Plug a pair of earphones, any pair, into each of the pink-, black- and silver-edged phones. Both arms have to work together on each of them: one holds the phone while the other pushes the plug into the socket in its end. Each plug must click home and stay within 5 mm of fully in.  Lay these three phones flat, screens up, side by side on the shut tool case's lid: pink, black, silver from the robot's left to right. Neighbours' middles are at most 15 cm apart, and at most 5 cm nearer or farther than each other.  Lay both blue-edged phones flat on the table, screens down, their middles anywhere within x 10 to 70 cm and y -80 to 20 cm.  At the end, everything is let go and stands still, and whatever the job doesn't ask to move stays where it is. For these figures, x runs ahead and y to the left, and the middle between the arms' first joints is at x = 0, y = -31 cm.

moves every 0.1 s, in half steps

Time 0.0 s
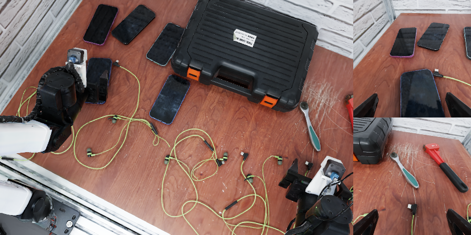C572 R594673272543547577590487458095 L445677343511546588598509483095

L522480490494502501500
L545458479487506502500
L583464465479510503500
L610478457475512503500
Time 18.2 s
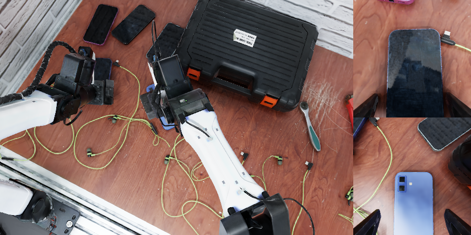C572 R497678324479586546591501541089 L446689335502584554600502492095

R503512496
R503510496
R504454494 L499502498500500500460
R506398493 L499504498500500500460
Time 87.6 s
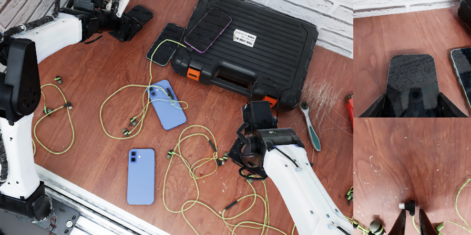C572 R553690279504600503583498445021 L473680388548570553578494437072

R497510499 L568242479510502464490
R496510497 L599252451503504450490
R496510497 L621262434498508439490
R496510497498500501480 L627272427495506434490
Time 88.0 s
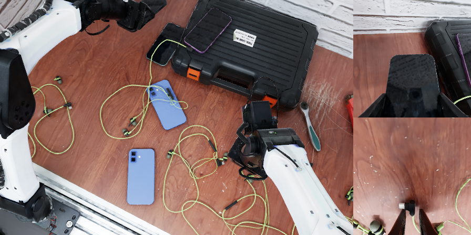C572 R552690279503600503583499445014 L486661379560566546575475439072

R496510497498500501480 L624272426495504429490
R501508493497502499492 L622268427495502425490
R503508492496502500494 L623264424496502422490
R503462492496502502494 L626278420496502418490
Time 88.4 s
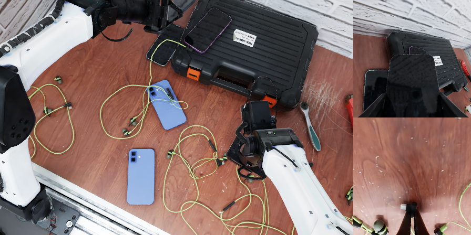C572 R552690280503600504584499445007 L506646366575555537565446447072

R503414492496502502494 L627294418496504416490
R514378491499516516494 L627310413495504414490
R523348502506532531494 L626310416495502410490
R536346501510552549494 L625306414496500407490
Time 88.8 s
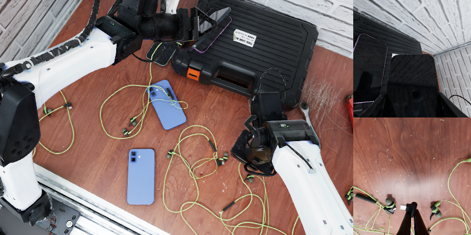C572 R552677279494600502579505440007 L527642351588538528547421461072

R548358495506566559494 L625298414498498402490
R545372488504570569494 L625296419498496397490
R534378488504570573494 L624308421495494396490
R527372492506570574494 L619336424489492397490
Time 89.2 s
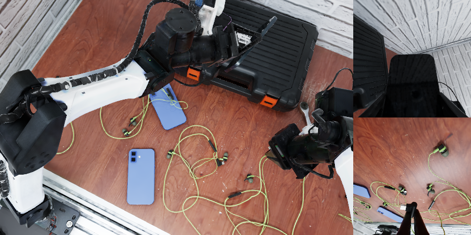C572 R562663278467594509547525415007 L551633334597511524517405473072

R526362499511570574494 L614358424483492398490
R525352501513570574494 L608360424481490394490
R528346502515570575494 L603346427483488389490
R528354502515570573494 L592348428483488384490
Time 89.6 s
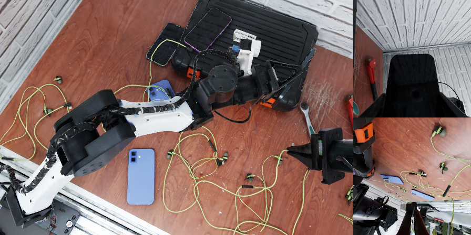C572 R569649278444578528502536407007 L576641318596488525490401492072

R528364502515568573494 L581358428482488382490
R521398503514558562494 L549374446483488395490
R516432501511546552494 L522394463486488409490
R509454505512528534494 L485382492493488430490
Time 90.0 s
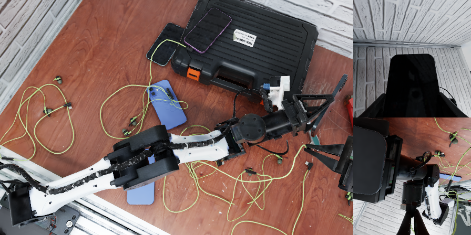C572 R573640277435560547465531412007 L594646304588463529460408503072

R507458510511516519494 L462362514499486443490
R507456510514508507494 L450348526504488452490
R507456506512506503494 L449340522509490454490
R505460502512504501494 L454344515510492455490
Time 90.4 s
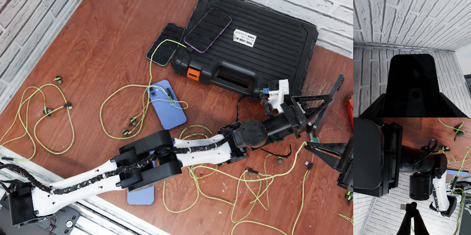C572 R573639279434556550460530413007 L594647305585460534456410505072

R504460500512504501494 L457346512511492457490
R504464500513502498494 L459358506511494462490
R504470500510502498494 L465384501510496469490
R504482503506500499494 L474416497508498479490
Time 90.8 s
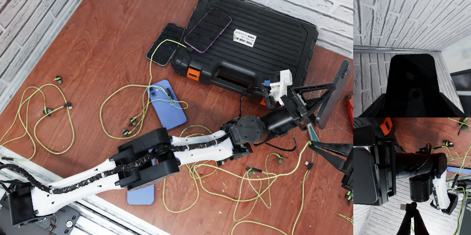C572 R573634278434554553459533415007 L590634307578448535444417501072

R504494503 L484442494505500487490
L493472494504500494490
R502506499 L501496497
R500506500 L506512499
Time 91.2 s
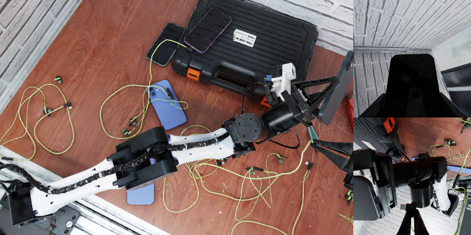C572 R573633279434553554458534416007 L588626307574441534438422499072

R500506500 L509518500499500507490
R501506502 L509518500499500507490
R501506502 L509518500499500507490
R501506502 L509518500499500507490
R501506502 L506516499
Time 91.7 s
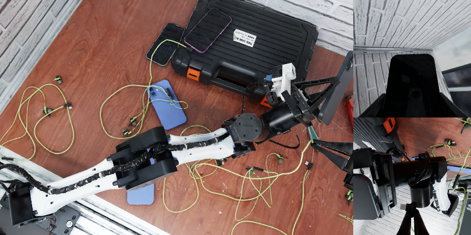C572 R573633279434553554458534416007 L588626307574442534439421499072

R501506502 L506514499
R501506502 L504512498
R501506502 L502510499
R501504502 L502508499
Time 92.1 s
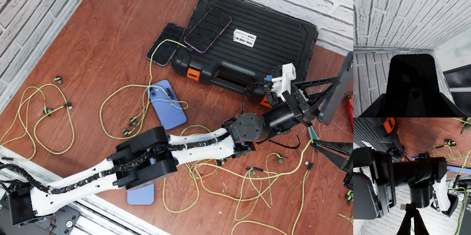C572 R573634279434553554459534416007 L589627307575443534440420499072

L502508499
L502506499
L501506497
L500506500
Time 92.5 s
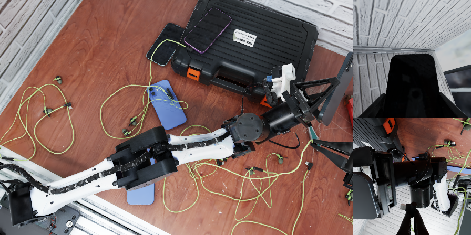C572 R574634279434553554459534416007 L589628307575444535441420499072

L500502500
hold
L499496498
hold
R502506510505496491494
R504510522509492482494
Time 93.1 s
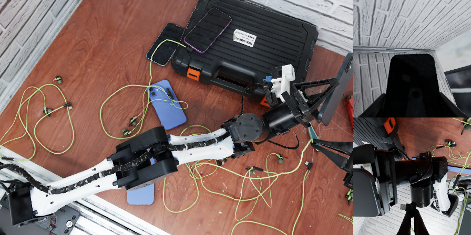C572 R574634279435553554459535416007 L589628307576444535441419499072

R508510527509492482494
R508508527508494485494
R508504523506496490494
R507500519503498492494
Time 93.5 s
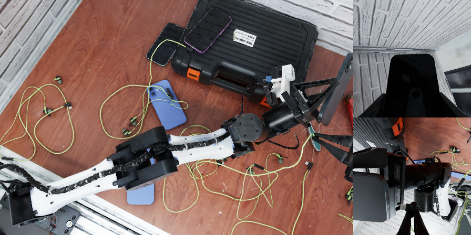C572 R576634283436554554463540416007 L589628307576444535441419499072

R504500514502498495494
R502502508
R499504503
R496504502
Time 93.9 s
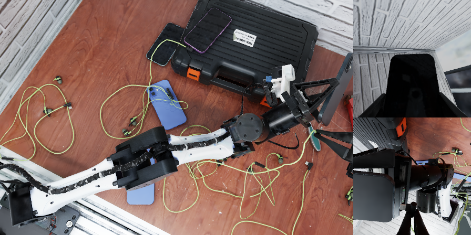C572 R576634284436555555464541416007 L589628307576444535441419499072

R496504502
R498504501
hold
hold
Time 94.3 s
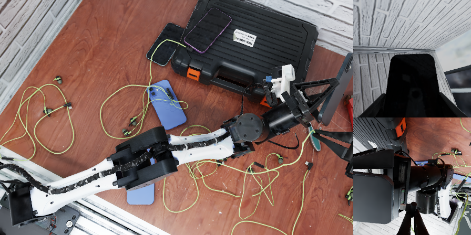C572 R576634284437555554465541416007 L589628307575444535441419499072

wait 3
R499500503
R500502504
R502500508
R502498510
R504496509
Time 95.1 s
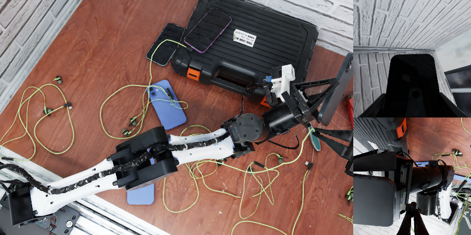C572 R576635285437556554465542416007 L589628307576444535441419499072

R503496507
R503496507
R503496507
R502498504
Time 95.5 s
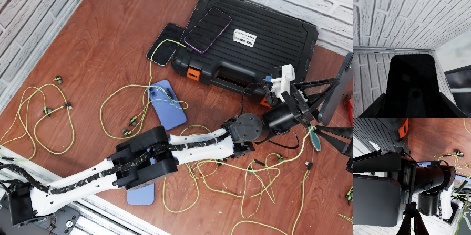C572 R577634286437556554465542416007 L589628307575444535441419499072

hold
hold
hold
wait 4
R503496507 L499502494
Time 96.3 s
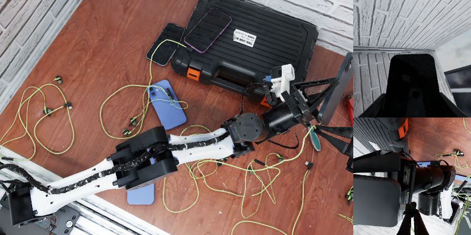C572 R577634286436556554465541416007 L589628307575444535441419499072

R505494511504500498495 L498504487502502499490
R514486520511500495495 L504510471503506501490
R521478525519500489495 L511516453503512501490
R528468535528500484495 L518522432504516503490
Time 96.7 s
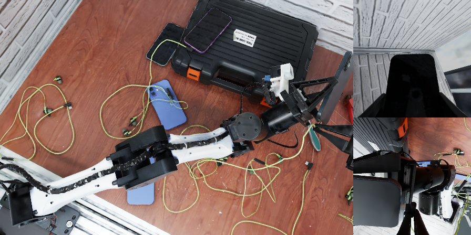C572 R576634287436556553465540415007 L588628308575444535441419499072

R534458544536500478495 L526528410506522504490
R540450552543500475495 L531534392507526506490
R545442558551500472495 L536542375508530507490
R545440558551500472495 L538546369508532507490
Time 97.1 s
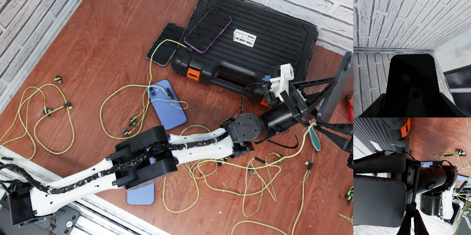C572 R577634288437556553466541416006 L588628307575444535440420499072

R549436561554500470495 L541548361508534507490
R549436561554500470495 L539548362510534506490
R549436561554500470495 L539548362510534506490
R549436561554500470495 L539548362510534506490
R549436561554500470495 L539548362511534508490
R549436561554500470495 L539546362510534506490
R549436561554500470495 L539548362510534506490
R549436561554500470495 L539548362511534508490
R549436561554500470495 L539548362511534508490
R533458542539500479495 L527534408507524506490
R517480523522500490495 L516520450504514503490
R507492510511500495495 L507512477503506501490
R498502496500500500495 L499504503502500499490
L499504498
L500504496
R501502497500500500514 L500504496
R501502497502500499508 L502504495
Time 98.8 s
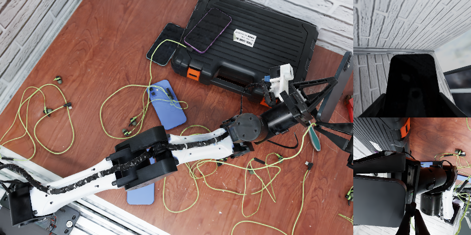C572 R577634288437556553465541416008 L588628307575444535440420499072

R501502497502500499505 L502504495
L503504492
L503504492
L505504491
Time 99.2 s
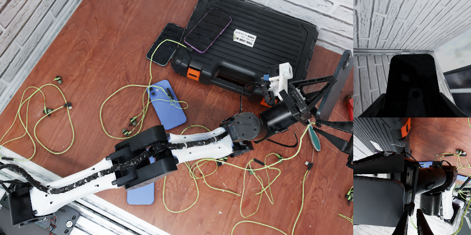C572 R577634288436556554465542416014 L588628308574444536440420498072

L505504491
L505504491
L503504492
R516486483 L504504494
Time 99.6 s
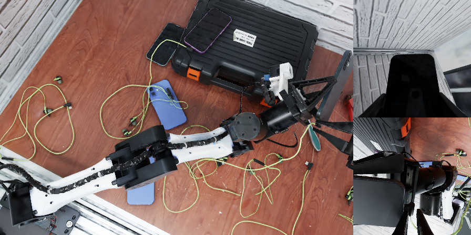C572 R577634288436555554465542416014 L588628308575443535440420498072

R533474471 L502504495
R552470447498496492500 L503504496
R567472431498492486500 L500512504
R549530439492472464500 L501524517496496506490
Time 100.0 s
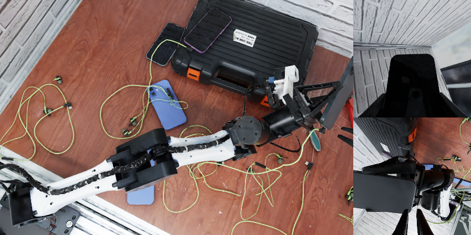C572 R585628283441557557468548418014 L588624304574440531438422498072

R526586452482454444500 L500528524494496507490
R513622467480440430500 L491466533501494521490
R512634474480432421500 L483404543510492535490
R522636476479426419507 L464404564525488557490
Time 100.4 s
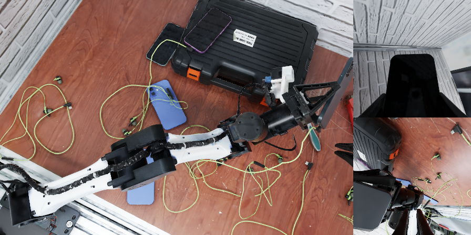C572 R589643276452580537508547412015 L589629307582453532451413499072

R532638478480424416507 L440384575541486563490
R541634483479422417505 L426412577550488569490
R543634484477420418500 L433468574554488581490
R547632487476420421500 L446544568552490595490
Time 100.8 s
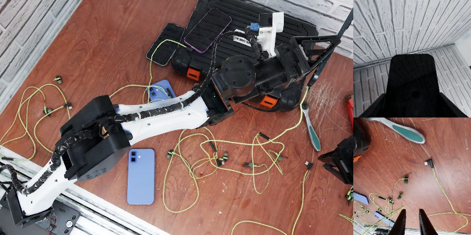C572 R592662273477596515556526422021 L577611322591471531479406475072

R548634488476422425500 L452596562549490603490
R541622494481444445500 L449630562549492608490
R534606502487466464500 L441636561548492606490
R528566509495484480500 L429628565551492602490
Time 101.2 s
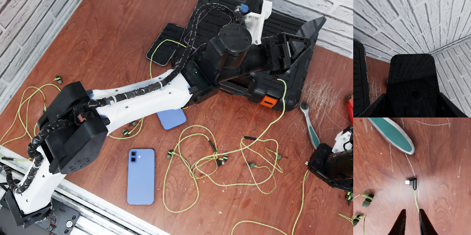C572 R595679270497600503579504439021 L572628332594507533521412458072

R520534510498492487500 L422612568552492600490
R511514508499496494500 L421592571557492597490
R503510501 L421576577560490593490
R498512496494498501500 L420574584561490595490
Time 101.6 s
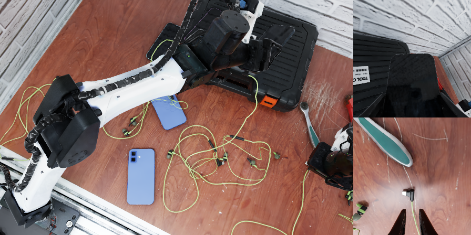C572 R597682273502600505581501441021 L561645343580542543560447440072

R497512493494500501500 L418592588557488601490
R497512493494500501500 L425618584545486596490
R497510495494500501500 L430628577537488587490
R496506495 L446610554523490562490
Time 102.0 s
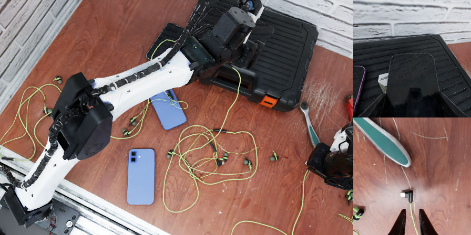C572 R598683272503600504581500441021 L555657353561556556574483435072

R496502497 L463582538514494540490
L474548524510494522490
R500496500 L483522519510496511490
R501496502 L484520517508496507490
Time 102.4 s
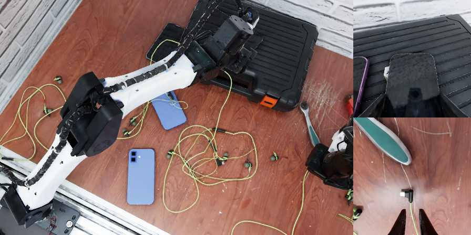C572 R597684271502600502581499442021 L552668356553562558576497435072

R502496504 L484530514508496507490
R502496504 L484532512506494508490
R502496504 L482528513503494507490
R502496504 L481526511502494508490
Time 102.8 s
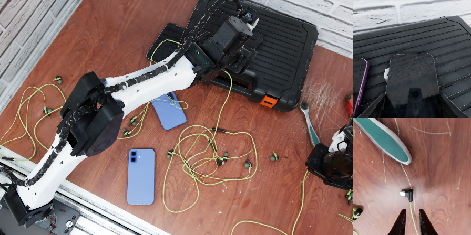C572 R597684271502600502581499442021 L552669357553560559576497435072

R502498504 L483526510502494508490
L483520510502494508514
L483516510502494508514
L484502508502496508513
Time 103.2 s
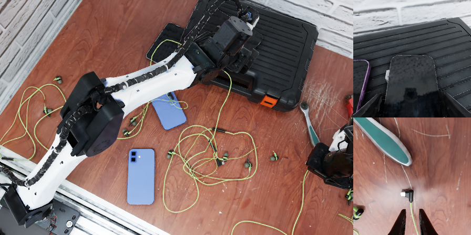C572 R597683272502600502581499442021 L552668357553560560576498435085

L483494506500496509500
L482482504498498510500
L482468504498498510500
L479416499498498510500
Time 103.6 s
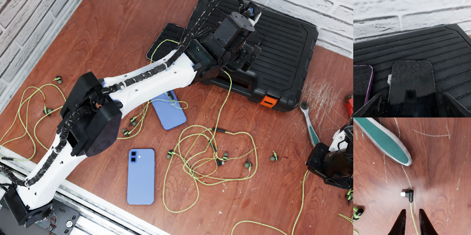C572 R597683272502600502581499442021 L553663358553559561577498436085

L475370494497498512500
L453358489497502512500
L430380482494506516500
L381484497485522529500
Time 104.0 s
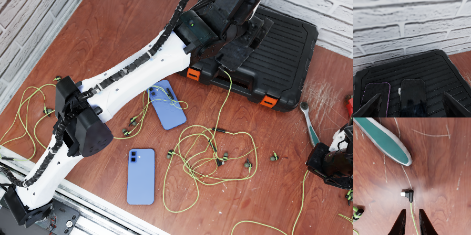C572 R597683272502600502581499442021 L550638359556554563576498434085

L351530517484538532500
L332560533484548527500
L339560539491556518500
L361560528494564510460
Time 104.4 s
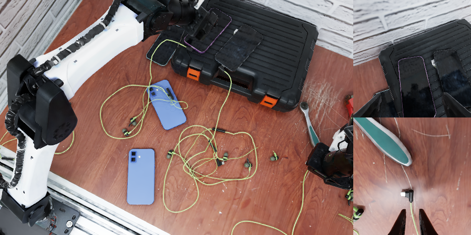C572 R597683272502600502581499442021 L524648368555567550567500426085

L379562515496570506460
L385554510498574505460
L385554506494576507474
L418598490490562507483
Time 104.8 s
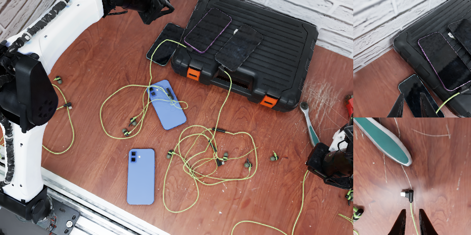C572 R597683272502600502581499442021 L502654377565567535545504411024

L451638472486548507500
L488644446481534507500
L516624444484526503500
L519574460490516498500
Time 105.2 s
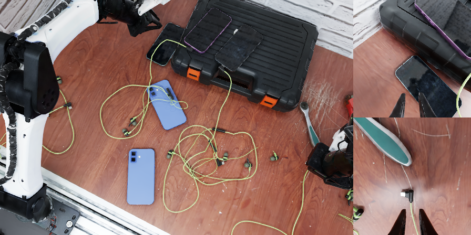C572 R597683272502600502581499442021 L494673377567571522530501405021

L514536473494512496500
L508518479494508496500
L505516478491508500500
L503520474489506501500
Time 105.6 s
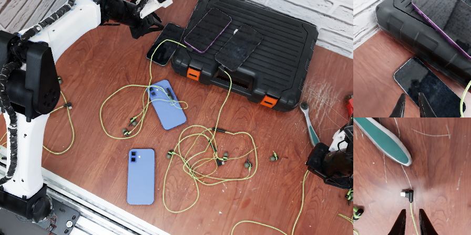C572 R597683272502600502581499442021 L495674377568569523529504404021

L502522472487506502500
L501522473487504502500
L500522476487504502500
L500520480490502502500
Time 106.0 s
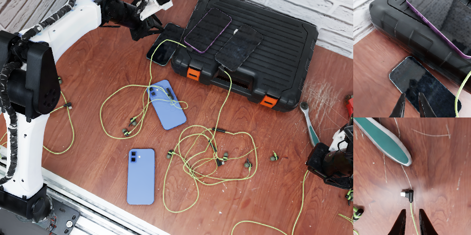C572 R597683272502600502581499442021 L495675376569570520527501404021

L498512487494502501500
L499508494
hold
hold
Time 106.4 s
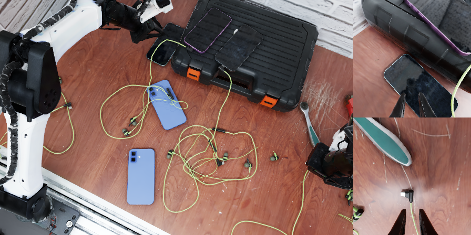C572 R597683272502600502581499442021 L495676374569571517526498403021

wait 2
L505514502
L512526501
L512538501
L511540504
L506534508
